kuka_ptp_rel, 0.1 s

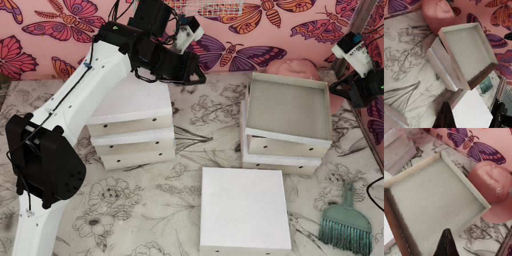R joints -17 108 106 -63 -38 -51, 445 -336 249, 50 50 -70, 69 -73 -2, 0. L joints -26 130 137 -59 33 -8, 462 -25 261, 24 -72 -65, -58 -65 50, 0. Camera -117 1 803, 62 -1 -78, 0 -100 1

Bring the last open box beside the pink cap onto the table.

R: PTP_REL {A1 -1.11, A2 2.62, A3 1.66, A4 -1.36, A5 -0.28, A6 -4.41}
R: GRIP(0.1)
L: PTP_REL {A1 -1.78, A2 1.50, A3 -1.55, A4 4.87, A5 -1.08, A6 -3.30}
